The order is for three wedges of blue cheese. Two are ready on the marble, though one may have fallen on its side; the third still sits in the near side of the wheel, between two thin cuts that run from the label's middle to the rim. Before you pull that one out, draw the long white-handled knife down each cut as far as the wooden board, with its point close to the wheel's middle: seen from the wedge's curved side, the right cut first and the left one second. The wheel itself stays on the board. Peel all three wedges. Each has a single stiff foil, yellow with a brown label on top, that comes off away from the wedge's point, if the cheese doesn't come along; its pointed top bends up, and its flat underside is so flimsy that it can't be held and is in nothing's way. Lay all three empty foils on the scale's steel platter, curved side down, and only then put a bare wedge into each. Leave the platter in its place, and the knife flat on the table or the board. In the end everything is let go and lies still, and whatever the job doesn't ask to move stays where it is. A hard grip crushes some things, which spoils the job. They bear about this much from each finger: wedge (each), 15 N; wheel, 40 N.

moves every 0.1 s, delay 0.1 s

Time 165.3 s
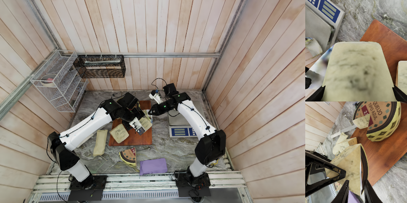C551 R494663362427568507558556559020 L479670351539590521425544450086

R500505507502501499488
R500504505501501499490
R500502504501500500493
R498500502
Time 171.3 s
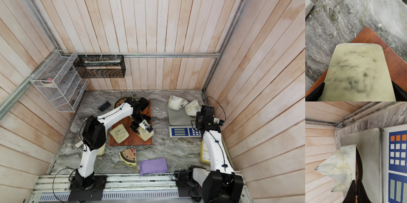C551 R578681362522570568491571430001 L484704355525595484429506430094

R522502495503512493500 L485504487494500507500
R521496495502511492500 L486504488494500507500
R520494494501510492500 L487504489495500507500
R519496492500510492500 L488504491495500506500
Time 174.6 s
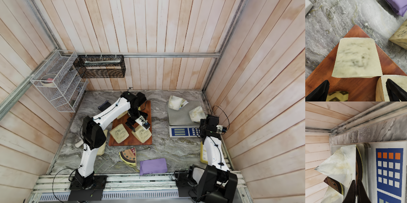C551 R587692358524568569494572431001 L477690353519596480430499429094

R499499507504496498500 L497486489503502500492
R501497506503497498500 L501486483504501501492
R501495505503498498514 L504483467506501505484
R502495504503498498509 L508479455507501508484
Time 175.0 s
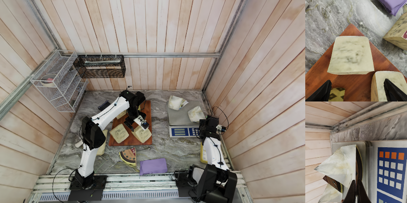C551 R586693359522567571496573432003 L475689351515596478430494429084

R502495504502499498521 L510479446509501509484
R502495503502499498515 L507482446510499510484
R501496503502499499509 L500487448511497510484
R501497503 L499489450513496510484
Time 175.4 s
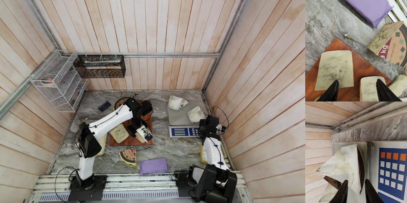C551 R586693360522566572497574433025 L477685333501598482427489432060

R499493497 L498492451514495508487
R497490491 L500494453515495507493
R495486485 L499501456516495505500
R494484482 L501507459517495503500
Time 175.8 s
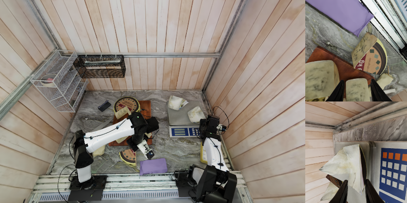C551 R586691359522564573498576435025 L475685315486599492428484432044

R493486480 L501516462517496501500
R493488480 L504521465518496497500
R493486480 L507520473516496495500
R493483480 L510515480514495492500
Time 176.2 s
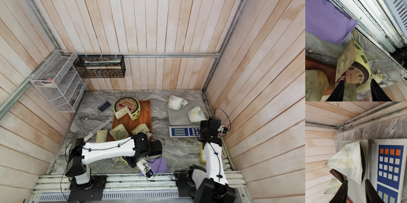C551 R584687354523563574499576435025 L472692300474597505428484432044

R493481479 L514506492511495490500
R492481477 L513500498508496490500
R489480482496495498500 L512495501505497490500
R487479487495490495500 L510495501504498491500
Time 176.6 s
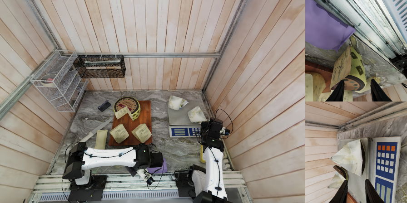C551 R583681349523563574499577436025 L472696296474596512430490429044

R480471491493480490500 L509495500503499491500
R475464492492473486500 L509495500503500491500
R469462493492467482500 L508495499502500493500
R465468494491464481500 L506497499501500495500
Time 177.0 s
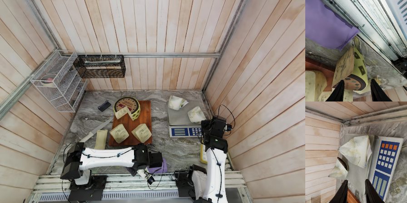C551 R579670348517563576518574435025 L473695296479597514431495428044

R463483496488463480500 L503500500
R462490498488462480500
R462496501488462479500
R462500502489462479500
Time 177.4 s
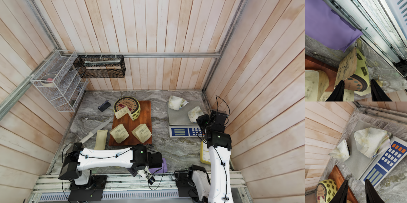C551 R569661349502566575555562444025 L475695296482597514431498428044

R463501503490461478500
R464500504491462478500
R465496504493462478500
R465496504493462478500
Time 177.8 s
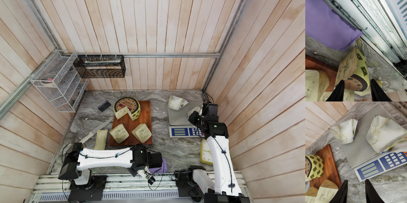C551 R558662354489574566584542467025 L475695296482597515431498428044

R467498504492462478500
R468499503492463478500
R469500503492463477500
R470500501492463477500
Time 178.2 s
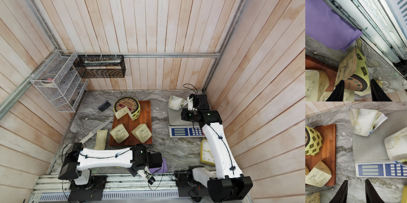C551 R546661359480581555597523502025 L475695296482597514431498428044

R477500499493468480500
R483500497494474483500
R492501493495484488500
R497500491496491493500
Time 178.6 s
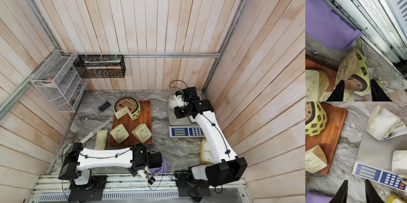C551 R537660362479587545594506532025 L475695296482597515431498428044

R501500491497496496500
R501499492497499498500
R501499493497500498500
R500498494
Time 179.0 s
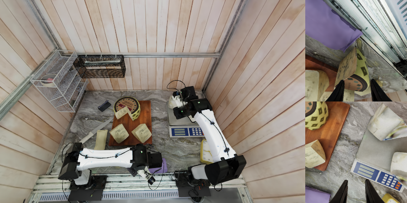C551 R537661361480589542593503537025 L475695296482597514431498428044

R500499495
R499501496
R500502498
hold
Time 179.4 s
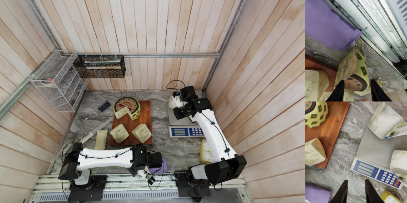C551 R537660360482589541593502538025 L475695296482597514431498428044

hold
hold
hold
hold
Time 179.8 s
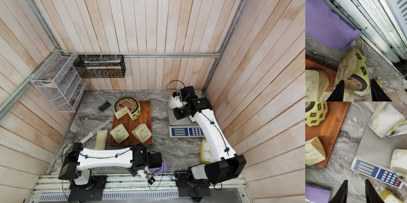C551 R537661360482590540593502538025 L475695296482597514431498428044

L499510501
L498520502500501500500
L498528503
L503531504
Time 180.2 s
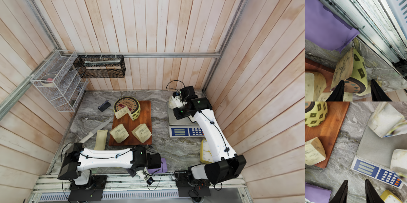C551 R537661360482590540593502537025 L472698296479597514431495428044

L506530506501501496500
L508530507501501496500
L505523510501501496500
L501517513501501497500
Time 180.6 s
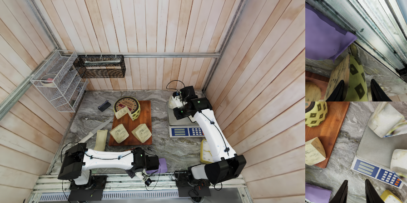C551 R537661360482590540593502537025 L470707296479597514430495428044

L496511516501503497500
L491507517501504498500
L487503518501506499500
L483502519501508502500
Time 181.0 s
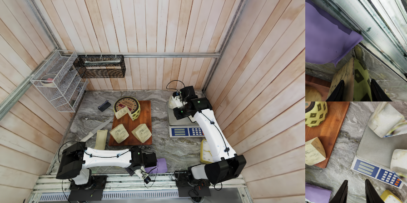C551 R537661360482590540593502537025 L470710300484598514428499430044

L481502519501509503500
L480502519502509504500
L483502515502507504500
L489501512503505504500
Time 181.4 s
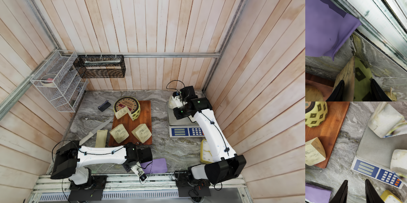C551 R537661360482590540593502537025 L466710304486598514424499435044

L496499506503503504500
L500497503503502503500
L502493500503501503500
L504488499503501503500
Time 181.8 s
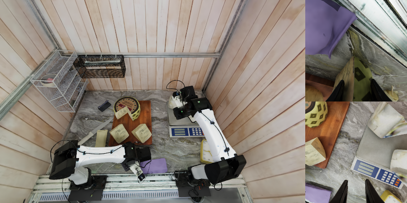C551 R537660360482590540593502537025 L465710304486598514422498437044

L504475498503501503500
L505467497
L504461497
L502458496
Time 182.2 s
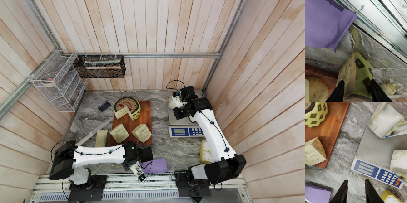C551 R537660360482590540593502537025 L466703304485598516421498439044

L500463496
L499469496
L498481501500492501500
L498488506500486499500
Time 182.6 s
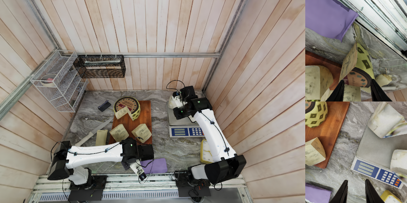C551 R537660360482590540593502537025 L467692303485597516421498438044

L500492514500475495495
L502492520499466492495
L505492523499459490494
L507492522498457488500
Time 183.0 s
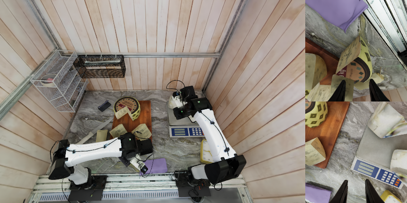C551 R537660360482590540593502537025 L465689307484598514437501422040

L508495521498456488495
L508498521497456489500
L510501521497455488500
L512503522498455488500
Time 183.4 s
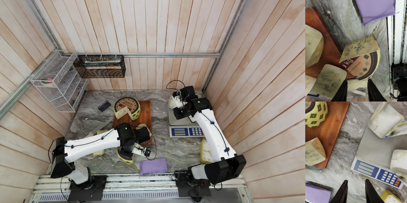C551 R537660360482590540593502537025 L464687314490599508476506403035

L513507524498455487495
L515509525498455487495
L516511527499454486500
L516513527498454487500
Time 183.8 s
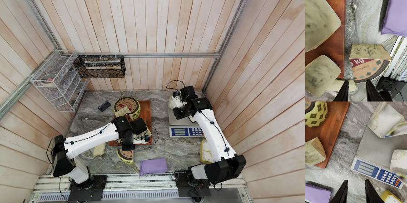C551 R537660360482590540593502537025 L464688320497600505520505402030

L515513523498461488500
L513513520498467490500
L512511513499479493500
L512509509499487495500
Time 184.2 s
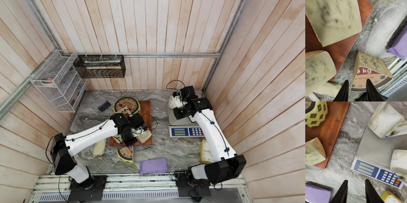C551 R537660360482590540593502537025 L465690325505600505554501416030

L511508506499493497500
L509508505499495498500
L508508505499497498500
L508507505499497498500
